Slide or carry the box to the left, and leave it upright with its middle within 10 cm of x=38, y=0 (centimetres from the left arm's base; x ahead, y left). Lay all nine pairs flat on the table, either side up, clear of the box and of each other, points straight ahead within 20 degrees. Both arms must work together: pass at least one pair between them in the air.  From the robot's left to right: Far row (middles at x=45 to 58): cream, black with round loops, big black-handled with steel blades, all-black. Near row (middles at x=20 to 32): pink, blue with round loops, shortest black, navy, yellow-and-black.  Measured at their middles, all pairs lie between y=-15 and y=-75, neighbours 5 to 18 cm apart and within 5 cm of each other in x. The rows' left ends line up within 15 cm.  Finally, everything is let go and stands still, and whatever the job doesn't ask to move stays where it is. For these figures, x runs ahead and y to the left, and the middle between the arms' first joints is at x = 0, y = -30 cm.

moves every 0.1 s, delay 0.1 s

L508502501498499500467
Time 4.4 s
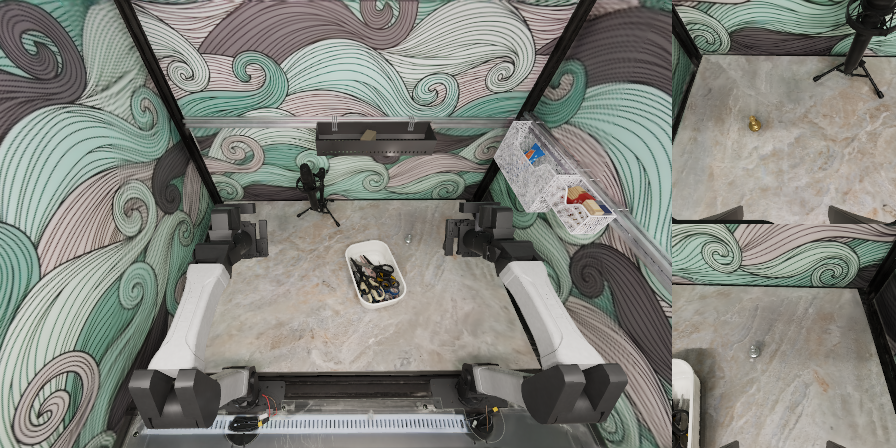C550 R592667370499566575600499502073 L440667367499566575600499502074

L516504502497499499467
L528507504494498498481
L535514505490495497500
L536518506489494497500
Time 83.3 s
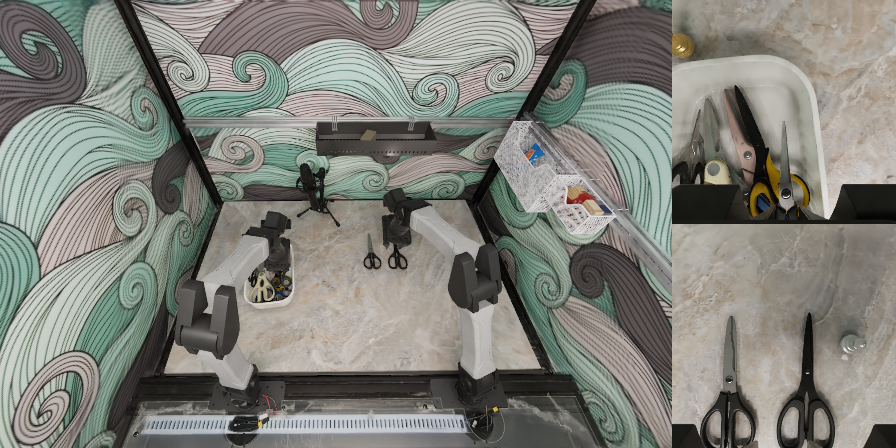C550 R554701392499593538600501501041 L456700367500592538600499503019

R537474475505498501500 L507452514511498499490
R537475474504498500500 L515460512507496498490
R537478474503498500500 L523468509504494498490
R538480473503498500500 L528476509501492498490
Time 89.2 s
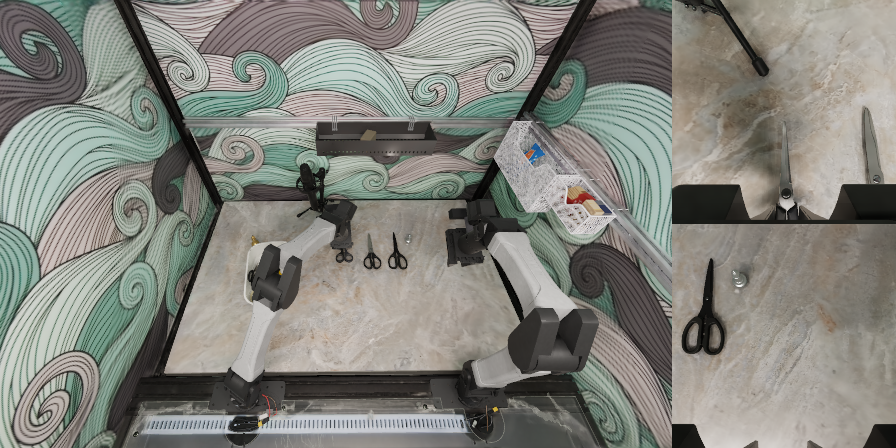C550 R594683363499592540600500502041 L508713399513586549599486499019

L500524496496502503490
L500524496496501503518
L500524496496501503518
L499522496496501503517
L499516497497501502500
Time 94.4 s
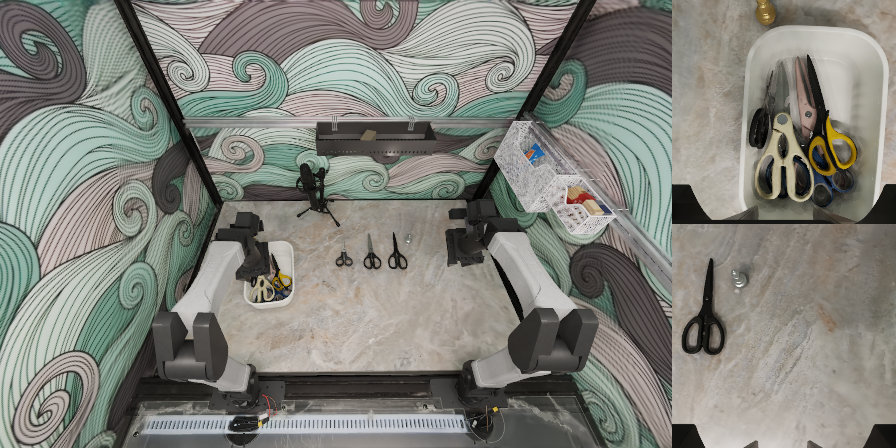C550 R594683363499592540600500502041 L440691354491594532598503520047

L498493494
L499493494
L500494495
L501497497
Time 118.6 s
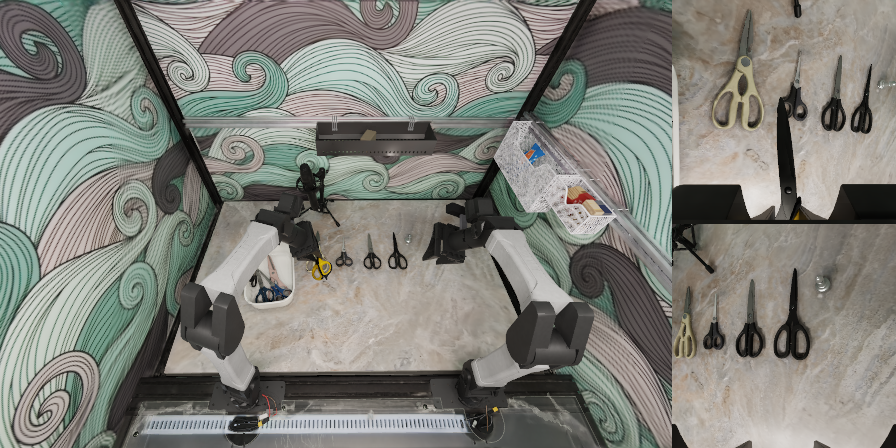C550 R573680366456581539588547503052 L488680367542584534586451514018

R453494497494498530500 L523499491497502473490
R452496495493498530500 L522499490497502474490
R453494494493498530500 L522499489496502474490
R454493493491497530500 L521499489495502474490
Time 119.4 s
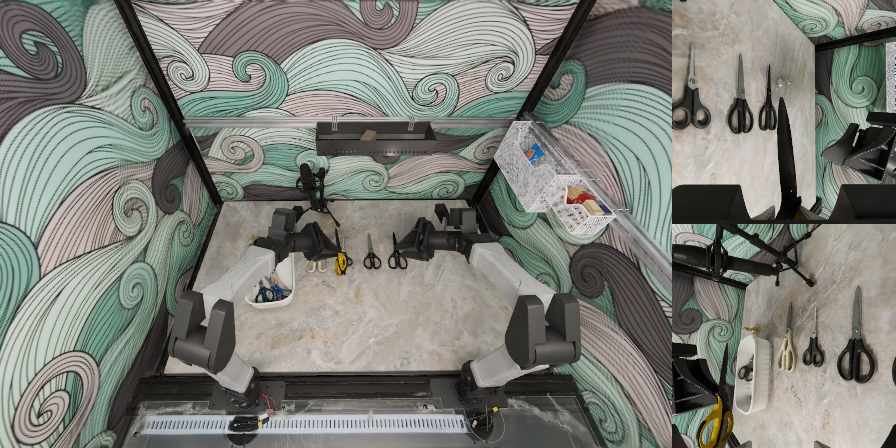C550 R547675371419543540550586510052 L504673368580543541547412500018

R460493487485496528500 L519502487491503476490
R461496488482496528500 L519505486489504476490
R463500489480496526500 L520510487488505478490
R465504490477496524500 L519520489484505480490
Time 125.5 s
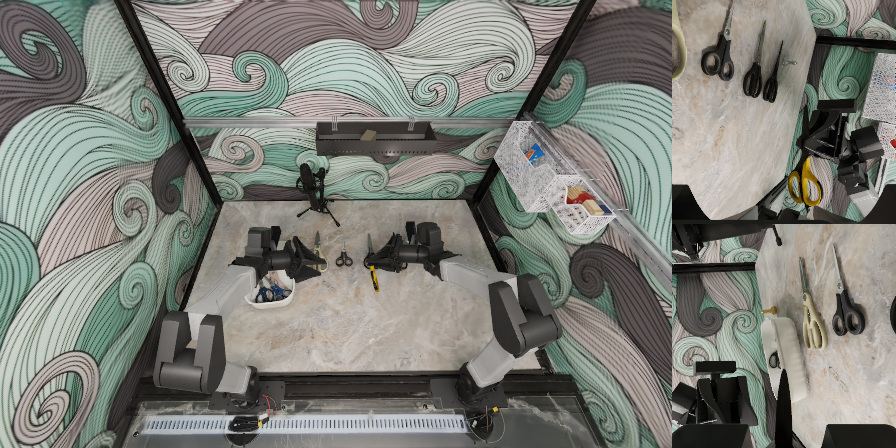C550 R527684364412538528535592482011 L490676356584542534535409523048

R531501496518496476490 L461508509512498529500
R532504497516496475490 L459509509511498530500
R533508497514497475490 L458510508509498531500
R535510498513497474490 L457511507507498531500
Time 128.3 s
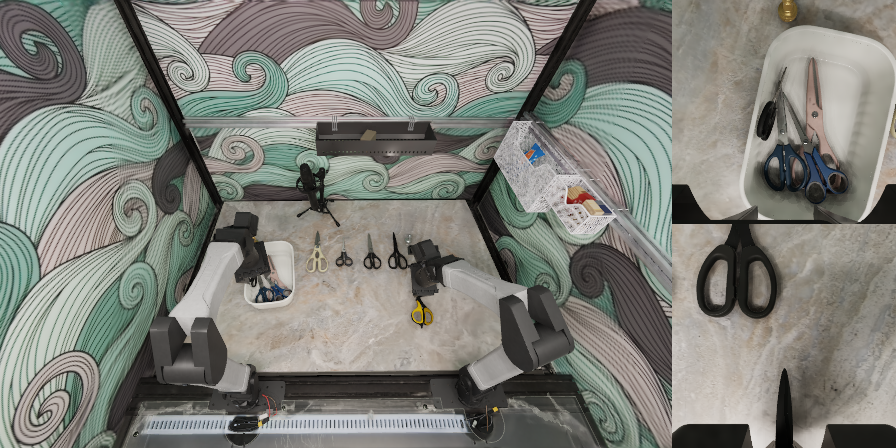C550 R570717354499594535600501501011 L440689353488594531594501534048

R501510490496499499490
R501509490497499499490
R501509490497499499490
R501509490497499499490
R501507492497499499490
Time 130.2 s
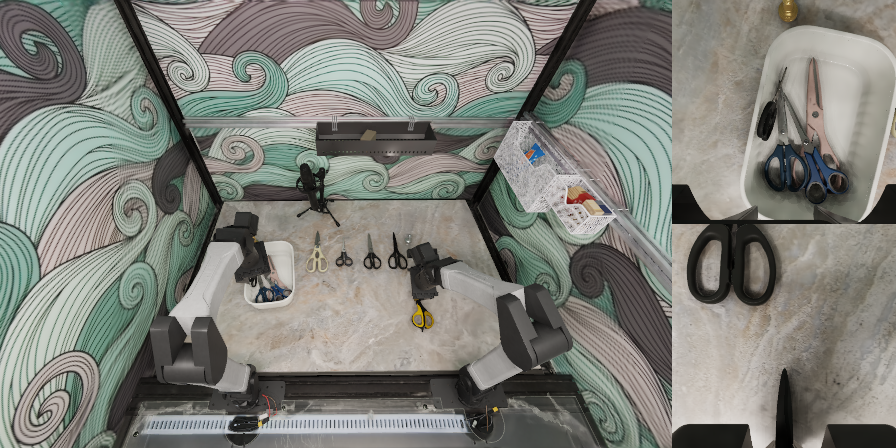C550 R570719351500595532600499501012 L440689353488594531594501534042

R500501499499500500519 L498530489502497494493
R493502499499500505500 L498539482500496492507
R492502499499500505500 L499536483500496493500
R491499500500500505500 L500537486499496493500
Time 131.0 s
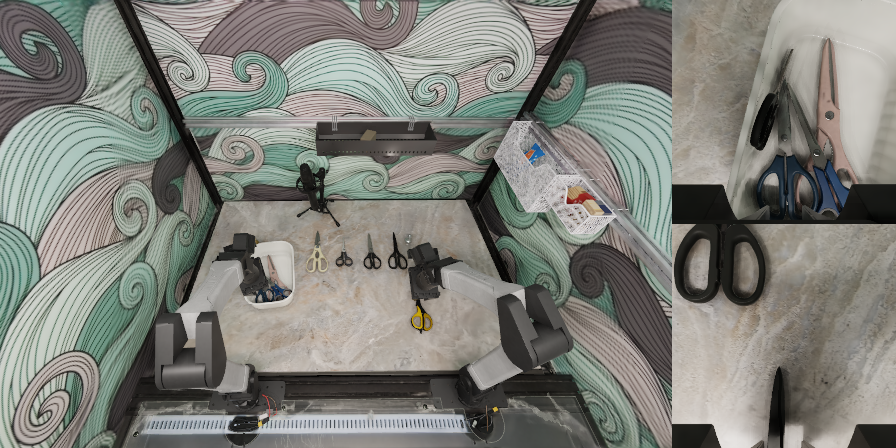C550 R573719351505594533600494502031 L439708351494594534592492537028

R487477513505500507500 L501522494496498497500
R488469514506500507500 L501519491495498497500
R491463515507501506500 L500516491496498498500
R492460516508501505500 L500515492496498498500
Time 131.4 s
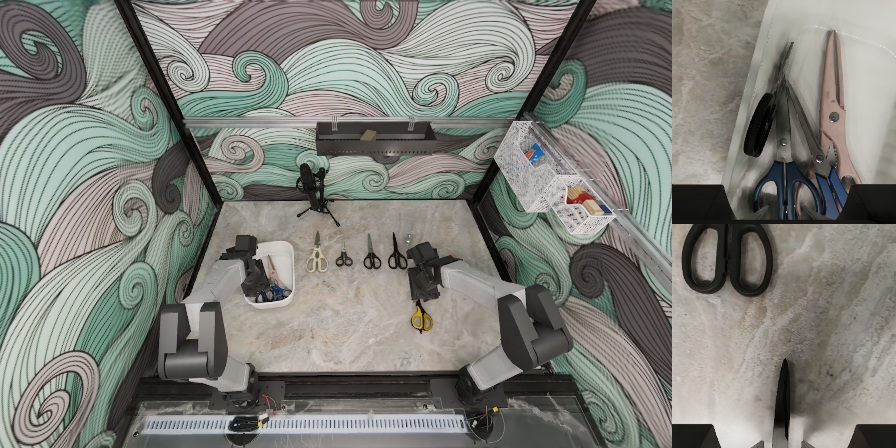C550 R572718349503596529600496503031 L440712352495595532592492538028

R492461518509502505500 L499515491496498498500
R493467518509502505500 L499513491496498498500
R494472514507502504500 L499512491497498498500
R495473511506502504500 L499512491497498498500
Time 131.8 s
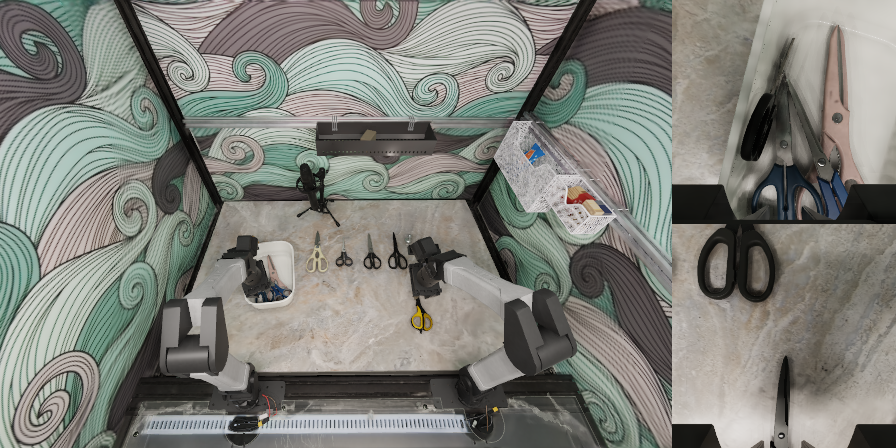C550 R572713350502596529600496503031 L440713352495595530592493538028

R495473510506502504500 L499512491496498498500
R495472511506502504500 L499513491496498498500
R495473512507502504500 L499512491496498498500
R494475514508502504500 L499510492497498499500
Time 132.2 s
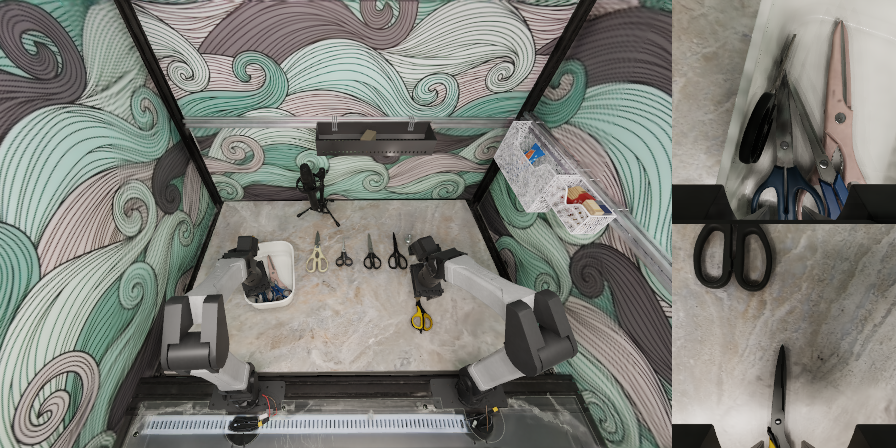C550 R572711348504597525600495504031 L440715352496596529592493538028

R494477515508502504500 L499509493497498499500
R494478515508502504500 L499508493497498499500
R494478516508502504500 L499507493498498499500
R494479515508502504500 L500506495
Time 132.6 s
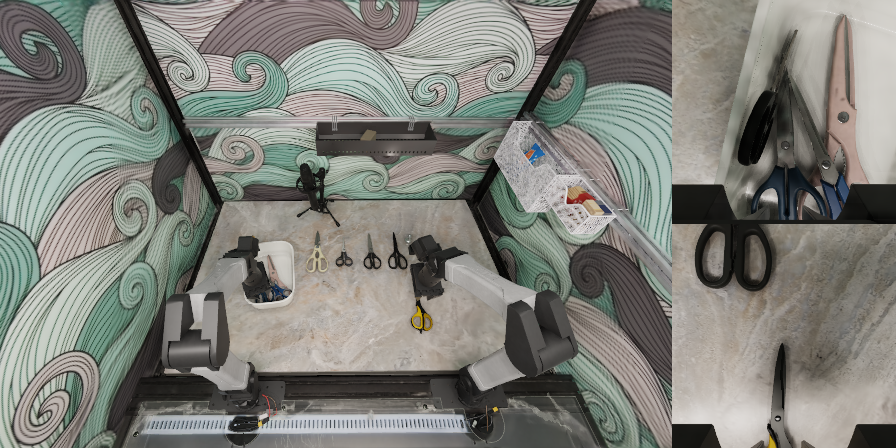C550 R572710348504597525600495504031 L440716352496596527592493538028

R495482513507502504500 L501505496498499501500
R497490507504502503500 L501504497
R499497503 L500504497
L500503498
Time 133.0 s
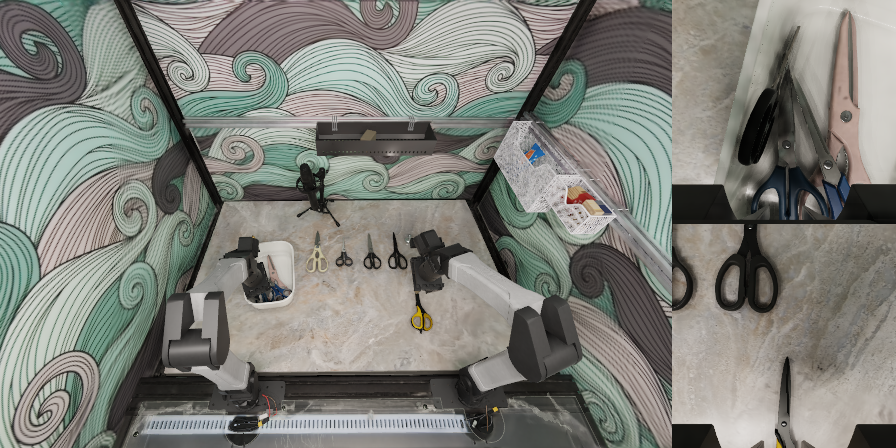C550 R571705351501595531600498502031 L440716351496596527592493539028

L500503498
L500502498
L500502498
L500502498
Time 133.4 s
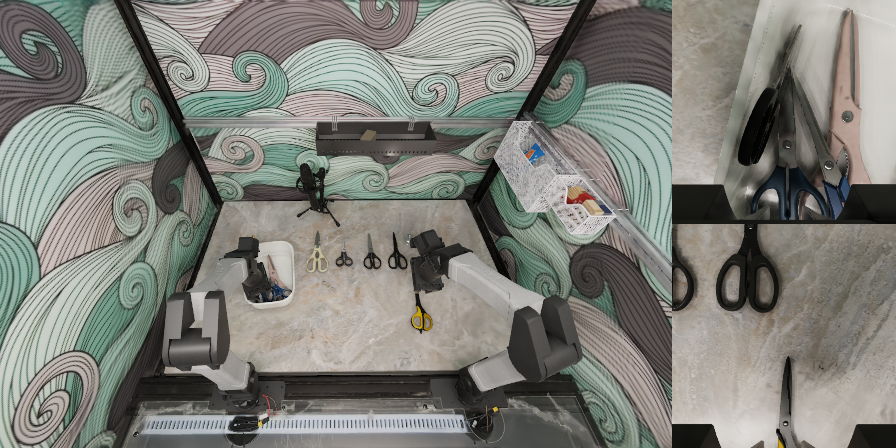C550 R570705351500595531600499502031 L440717351496596526592493539028

L500502498
L500501498
L500501498
L500501498
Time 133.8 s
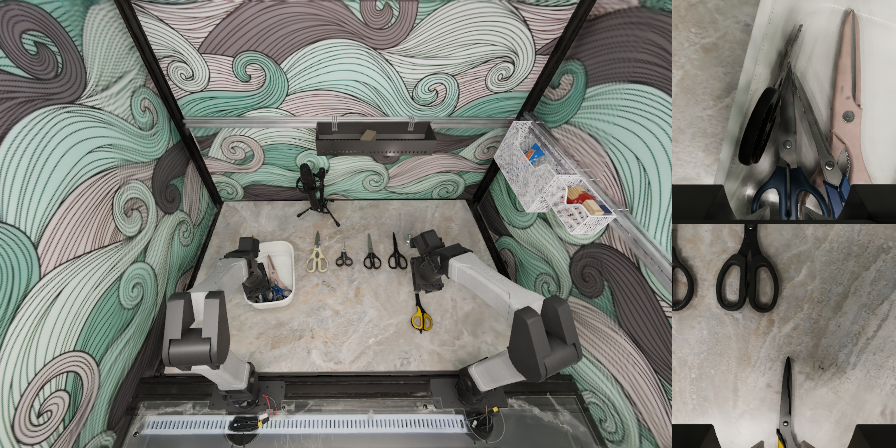C550 R570705351500595531600499502031 L440717351495596526592494539028

L500501498
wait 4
L500501499500500500472
L500501499500500500472
L498501498500500500486
L499501498500501500487
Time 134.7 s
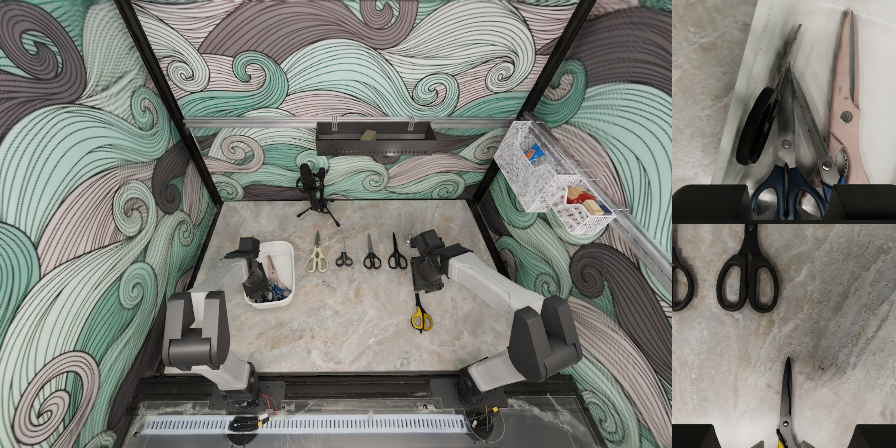C550 R570705351500595531600499502031 L440717351495596526592494540014

L499501498500501500487
hold
R502498502501499500509 L499495500501500500490
R504495504502499500509 L500489502503501500490
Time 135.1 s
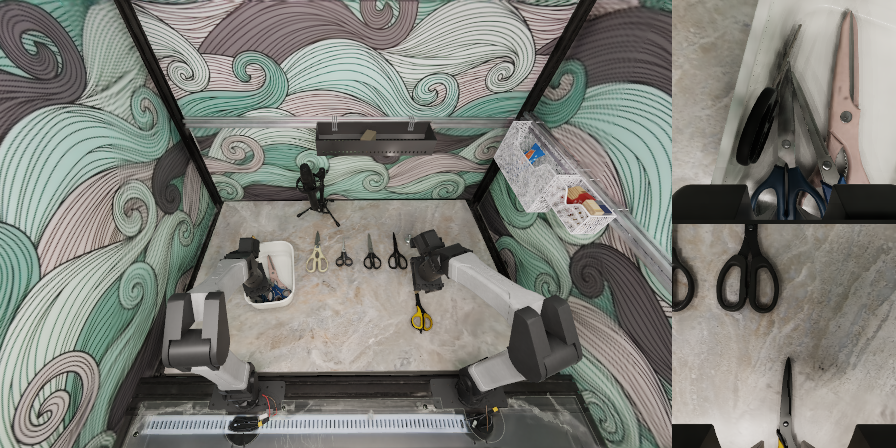C550 R570705351500595532600499502033 L440717351495596527592493540014

R511489508503500500505 L501475506508501500490
R517484512504500500500 L501461510513501501490
R521481512504499500500 L502449516517501501490
R521481509503498500500 L503443522519501501490
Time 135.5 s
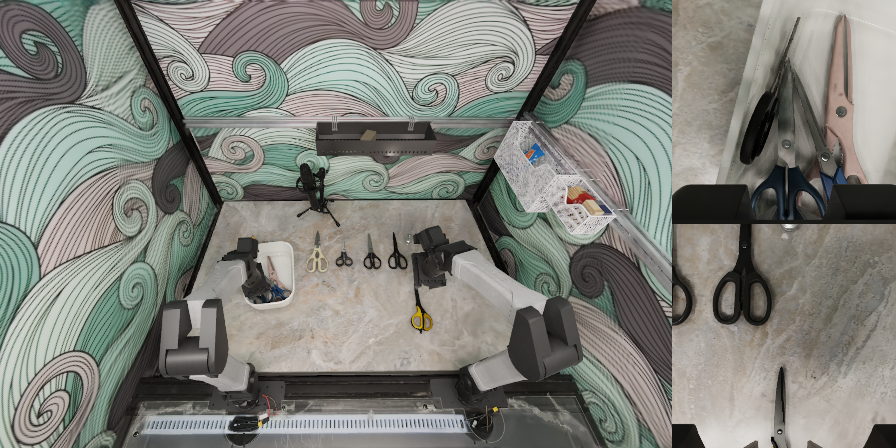C550 R573702355500594535600500500041 L440713350495595530592493539014

R518484505502497500500 L504445524518502501490
R519482505502497499500 L510443531516502501490
R522481505502497499500 L516442533512503502490
R523480506502498499500 L527448533508504502490
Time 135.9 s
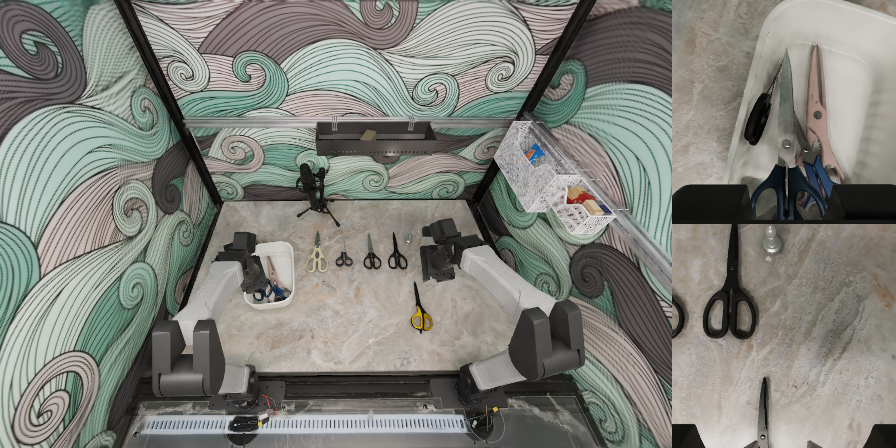C550 R579697358500593537600500500041 L442702352495593537593491536014

R522480505502498499500 L535458532505503501490
R517483503502497500500 L535471527502502500490
R516485503502497500500 L536475526502501500490
R516486502501497500500 L537473529503501500490
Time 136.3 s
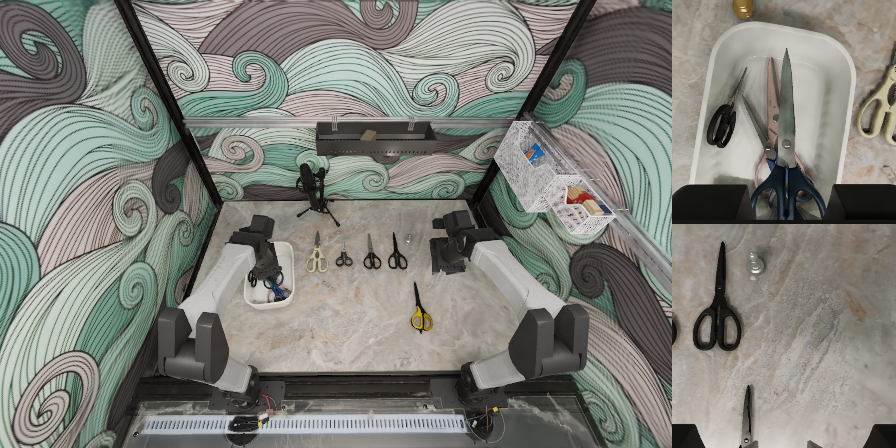C550 R585692361500592539600500500041 L452694357495594535596495529014

R516486502 L538473530504502499490
R512490502 L530476527505500499490
R511493500 L526478521503500499490
R510496498 L524479517502500499490
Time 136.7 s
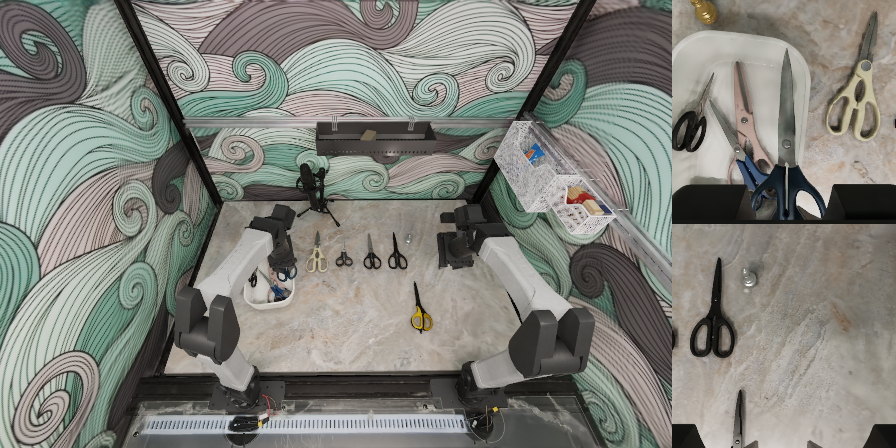C550 R589687363499591542600501501041 L462691361495595531597497524014

R511497498 L524479517502500499490
R509498499 L522480516503500499490
R508500498 L519482515503500499490
R507501498497499499500 L517483514504499498490
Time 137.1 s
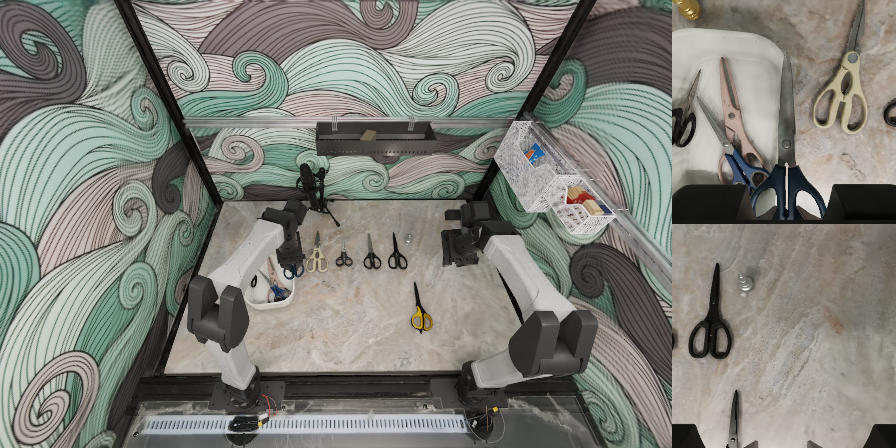C550 R591684364499590543600501501041 L468689362494597525598501522014

R506503497497499499500 L514484514504499498490
R507503497497499499500 L513486511502499498490
R508503497496499499500 L513488509500499498490
R509502497496499499500 L514490508499499498490
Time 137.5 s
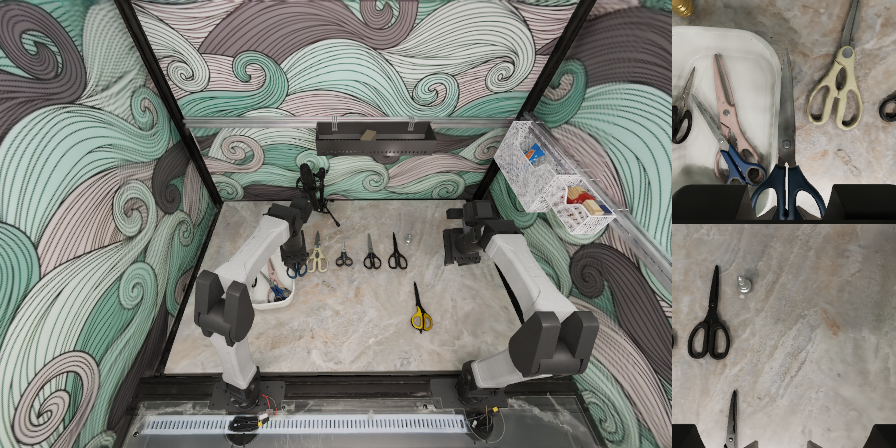C550 R592683364499590543600500501041 L470688362492597521598503521014

R507503498497499500500 L513489510501499497490
R505505497496499500500 L512488511504499496490
R503506497496499500500 L511486512505499496490
R502506497496499500500 L510486511505499496490
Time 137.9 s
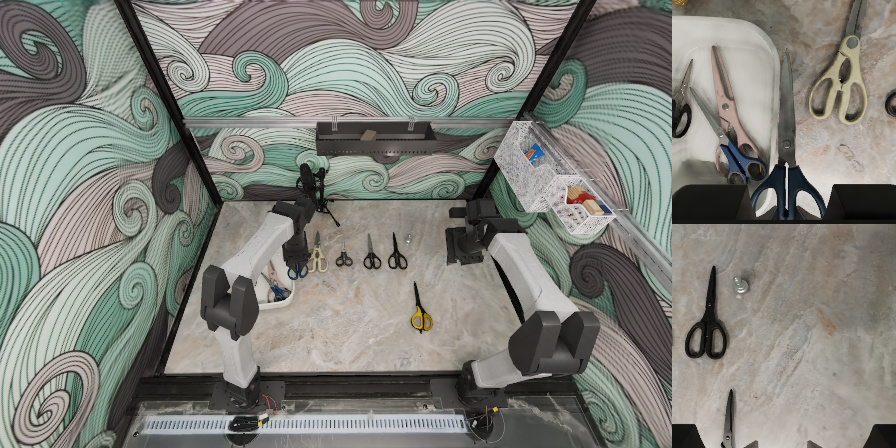C550 R594682364499591542600500501041 L471689361491598517598506521014

R503506497497499500500 L510486511505499496490
R503506497497499499500 L510487511505499496490
R502505497 L509489509505499496490
R501505498 L506494505503499497490
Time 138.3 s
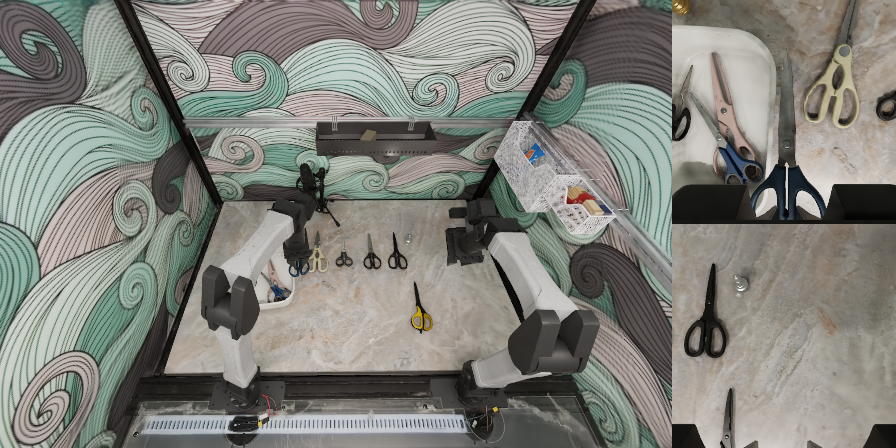C550 R594683364499591541600500502041 L472687363492598520598504521014

R501503499 L504497502
R501502499 L503497502
L502498502
L501499502
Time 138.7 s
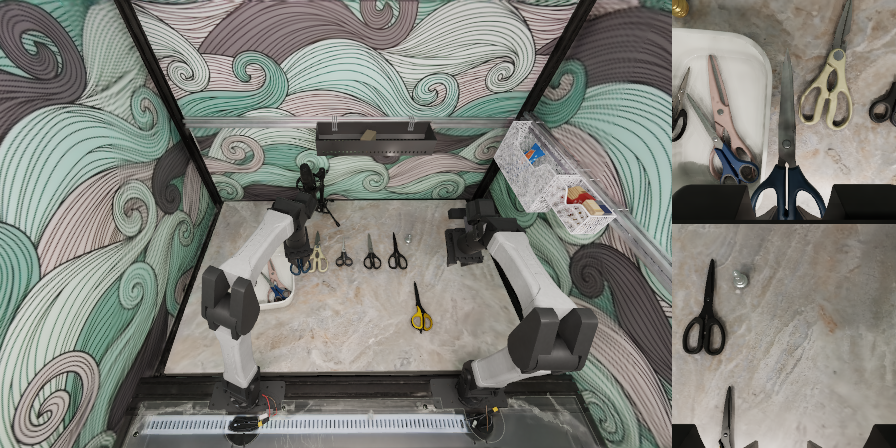C550 R594683363499592540600500503041 L473686364493598521597502522014

hold
hold
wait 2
L505502495500501501490
L511504491499501502490
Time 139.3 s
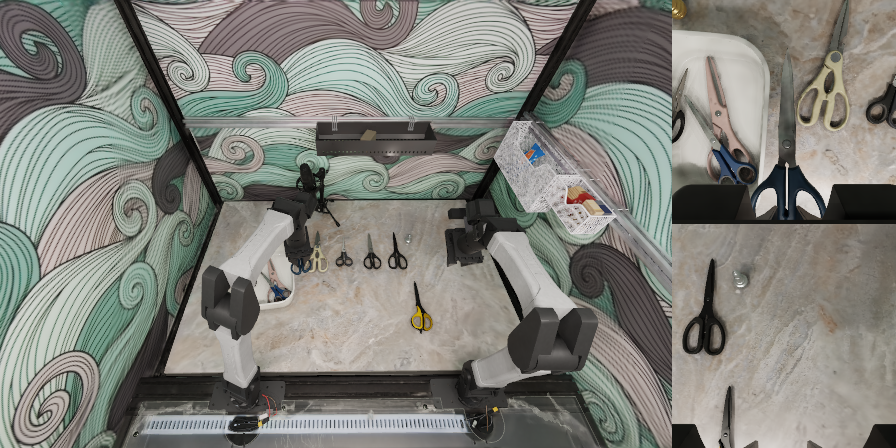C550 R594683363499592540600500503041 L473686364494598521598501522014

L522508483499502503490
L528513478499502504490
L524515479499502504490
L522517480499501505490
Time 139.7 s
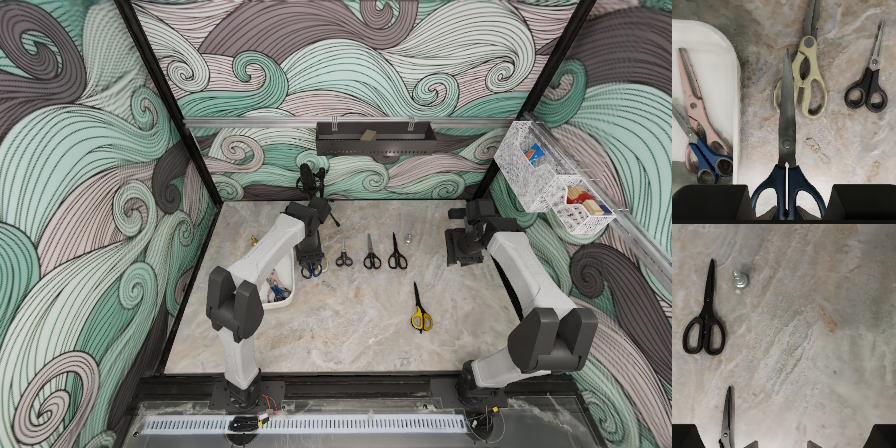C550 R594683363499592540600500503041 L483687360496598522599500517014

L523517482501500506490
L525518483501500506490
L527521482501500506490
L526524484501499506490
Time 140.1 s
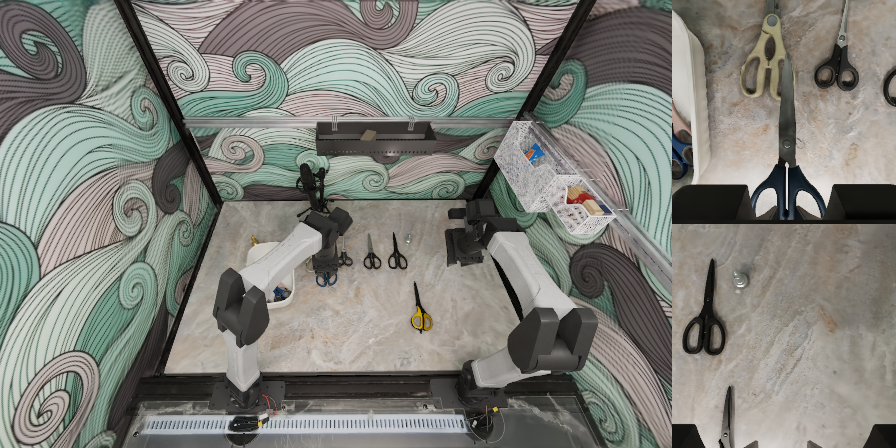C550 R594683363499592540600500503041 L495689355497597525599500512014

L525526485501499507490
L525526484501499507490
L527525485501500507490
L528522487502500506490
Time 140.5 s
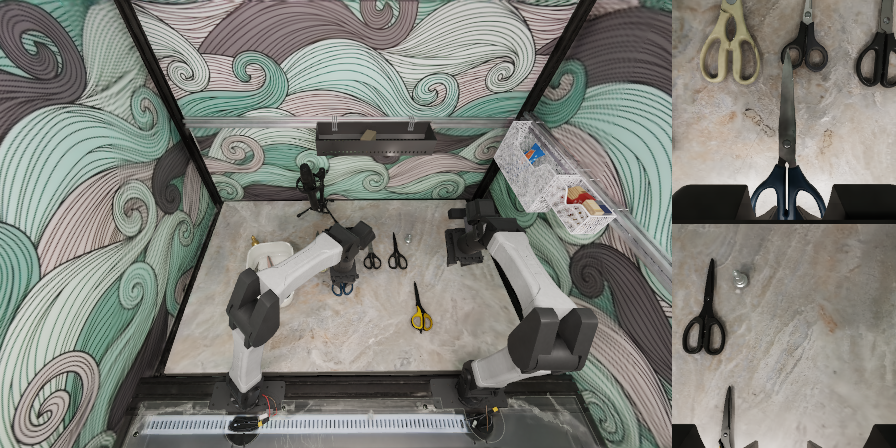C550 R594684363499592540600500503041 L507695349496596526600502509014

L531519490504500505490
L533515492505500503490
L534514493506500503490
L534514493505500503490
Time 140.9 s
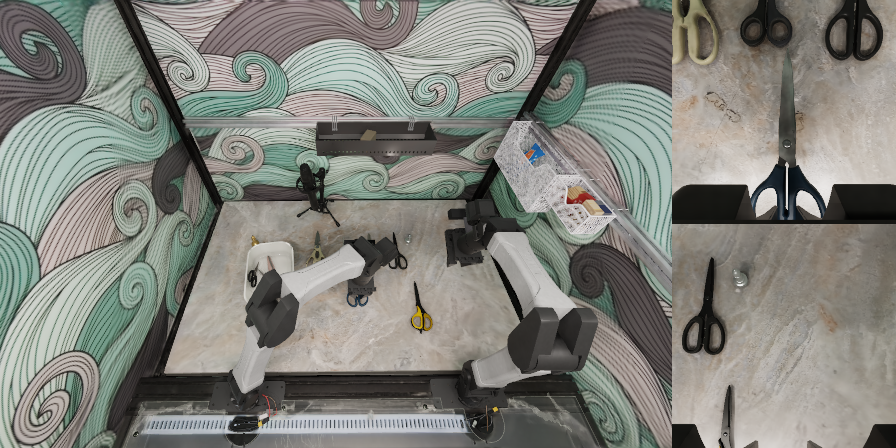C550 R594684363499592540600500503041 L519700343494596528600504505014

L534516492505500503490
L533516491505500503490
L519513495504499504490
L518514495503499504490
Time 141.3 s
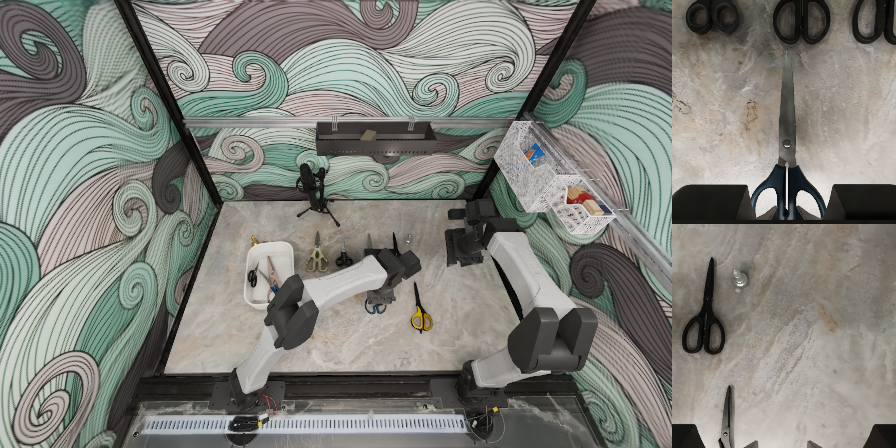C550 R594684363499592540600500503041 L533704339496595532600503502014

L521516494503499504490
L525518494504499504490
L523525487502500506490
L519529485501500507490
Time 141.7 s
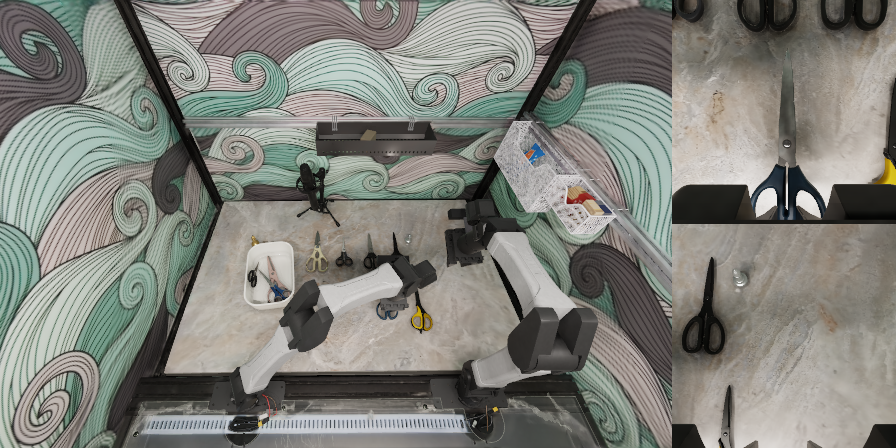C550 R594684363499592540600500503041 L542708336496594533600504500014

L509529491501499507490
L501526496501498506490
L497518502502498505490
L497513505503498503490
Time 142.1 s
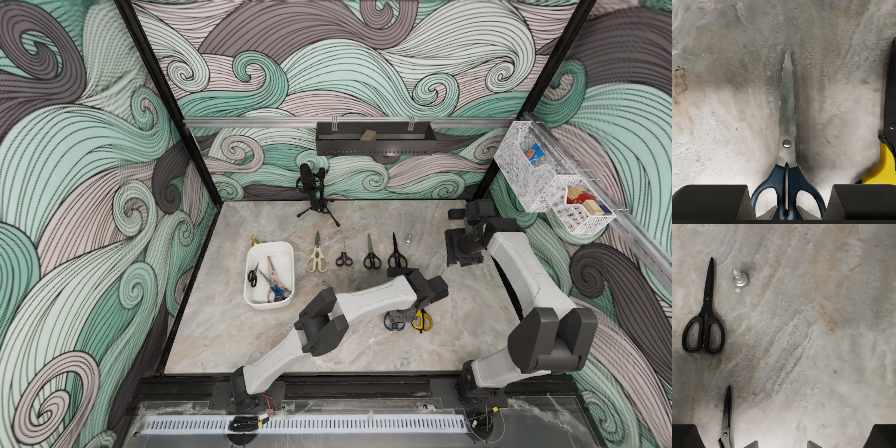C550 R594684363499592540600500503041 L547716331492595532600508499014

L497510505503498502490
L496509504502499503490
L492509503501499504490
L492509503501499505490
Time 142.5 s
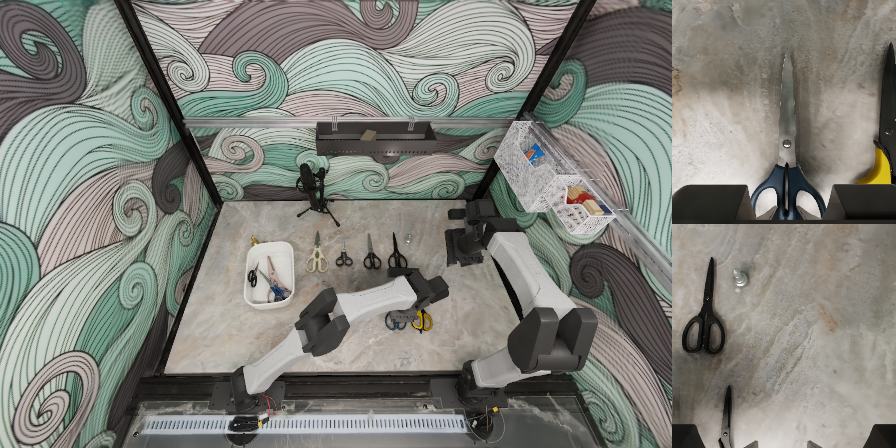C550 R594684363499592540600500503041 L549716332494594533600506501014

L492510503501499505516
L492510503501499504516
L493508502501500504515
L494506502501500503500
L494506501500500503500
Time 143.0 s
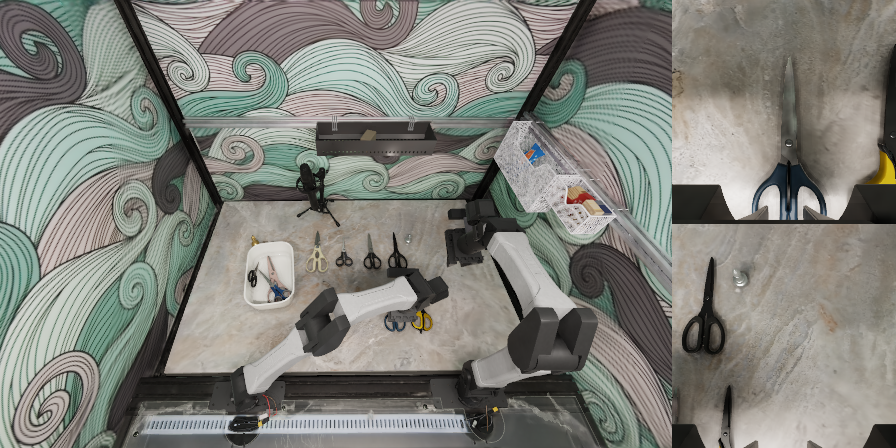C550 R594684363499592540600500503041 L548717333492594534600508501029

L495506500
L496505499
L497503498
L500499499
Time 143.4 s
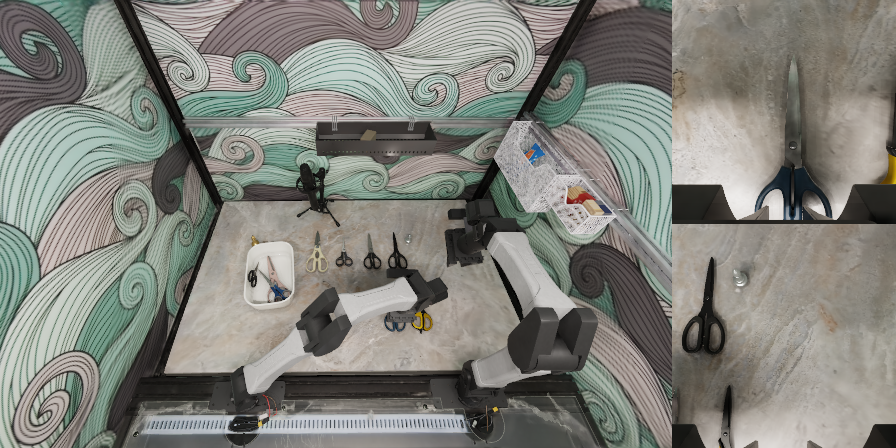C550 R594684363499592540600500503041 L547718333490594534600510501029

L503495501501500499500
L508486503502500496500
L512476505503500494500
L512463506503500492500
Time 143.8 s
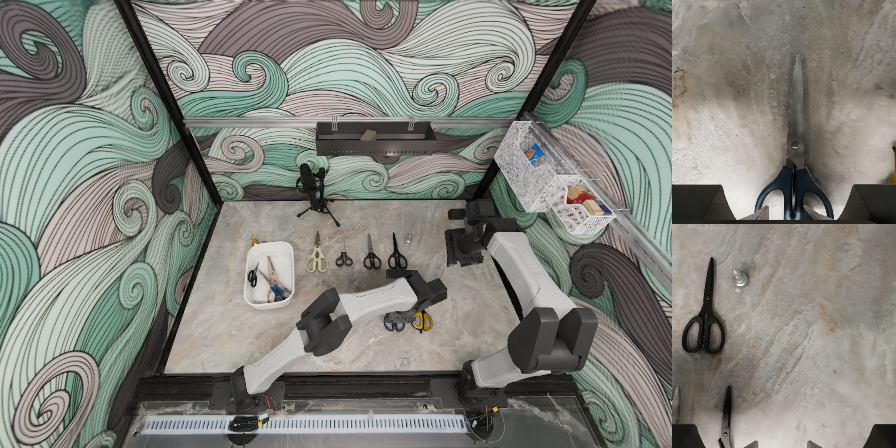C550 R594684363499592540600500503041 L546718332489594534599511501029

L511453507504500491500
L495455504502500494520
L481457502501500497520
L470456501500501499508
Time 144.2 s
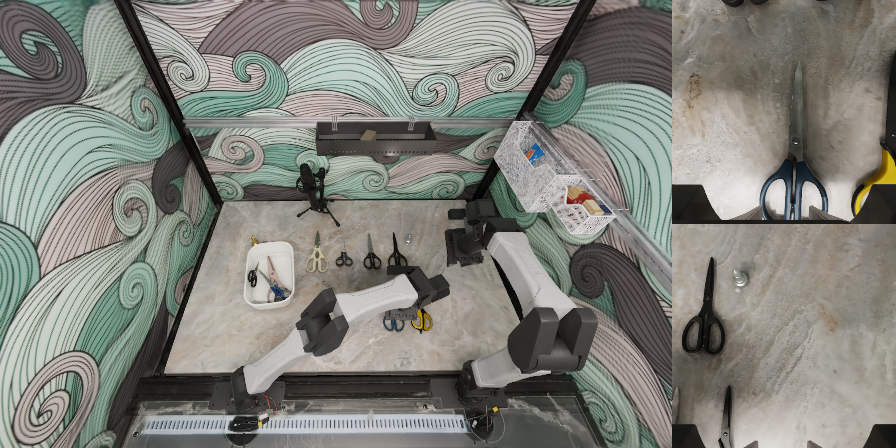C550 R594684363499592540600500503041 L546713332489593534599511501046

L477459503
L475463507501501496500
L468468507501501496500
L461470507500501497500
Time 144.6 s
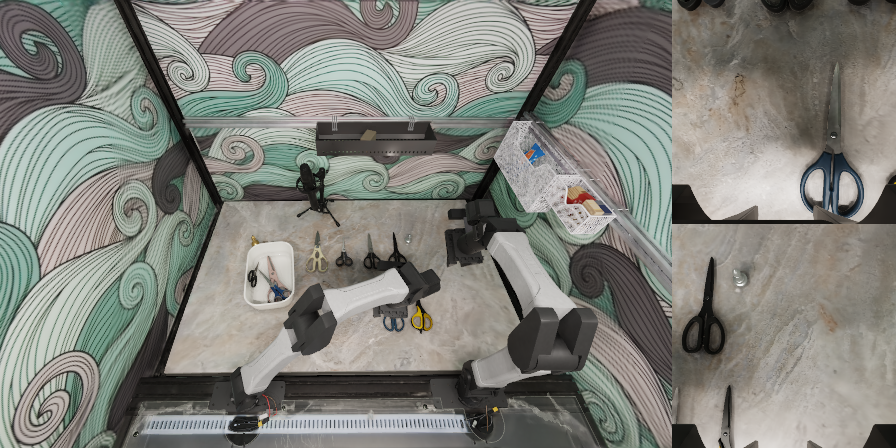C550 R594684363499592540600500503041 L535707332484594532599516501048

L473470507501501495500
L476469510502501493500
L474470511503502491500
L472472511502502492500
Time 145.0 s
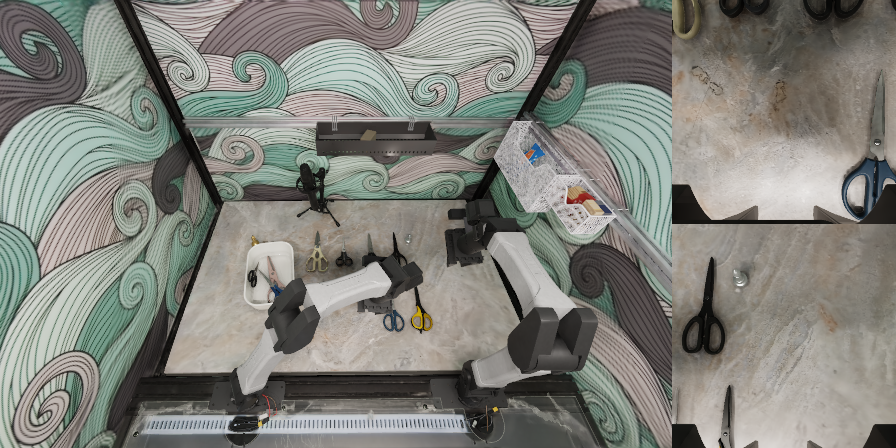C550 R594684363499592540600500503041 L524704334483594531599517502048

L469470512502502492500
L468471512502502492500
L470473509502502493500
L469474509502500492500
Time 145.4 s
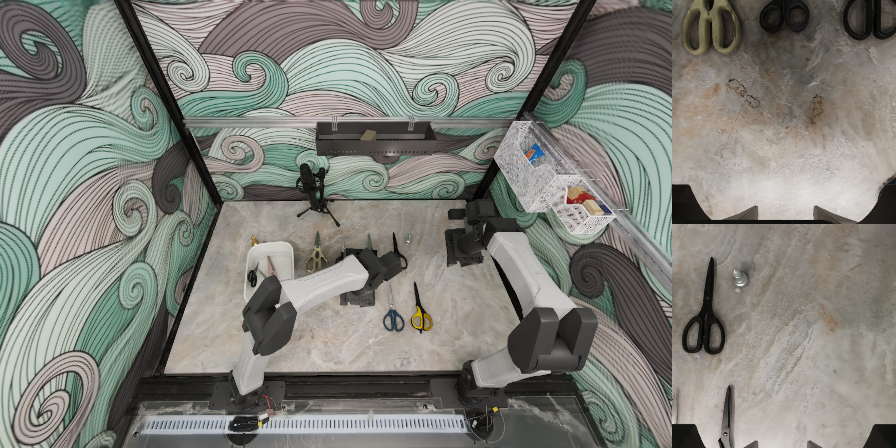C550 R594684363499592540600500503041 L512700338484593532599515504048

L467476509502498492500
L468478508502497492500
L468480509502494492500
L467482509503492492500
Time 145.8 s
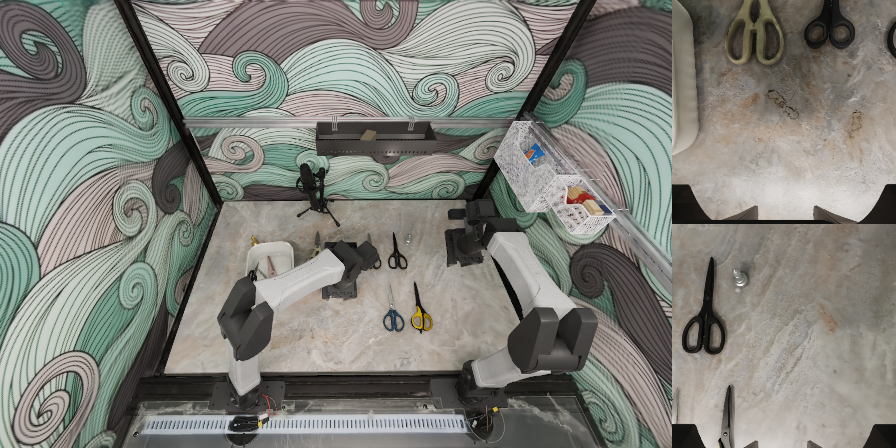C550 R594684363499592540600500503041 L499697341485593532599513509048

L468483508503491492500
L466483509503491492500
L466483509503491492500
L467484508503491493500
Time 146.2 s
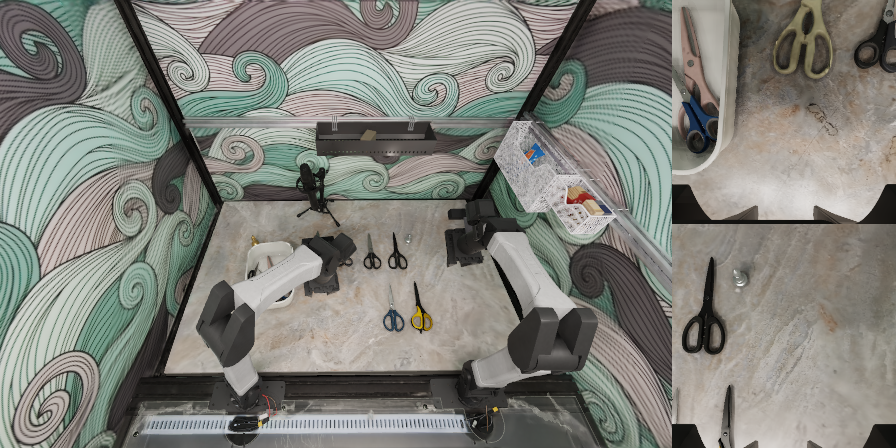C550 R594684363499592540600500503041 L486695344482594530597511522048

L467484508503491493500
L466484508503491493500
L467485508504491493500
L466485508504491493500
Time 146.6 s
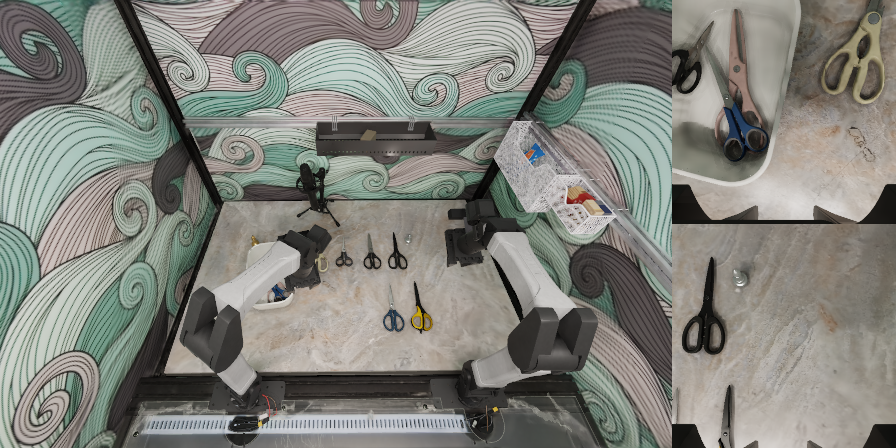C550 R594684363499592540600500503041 L473694347480594528593510535048

L466485508504491494500
L467486508504492494500
L471486508504493494500
L476487506505495494500
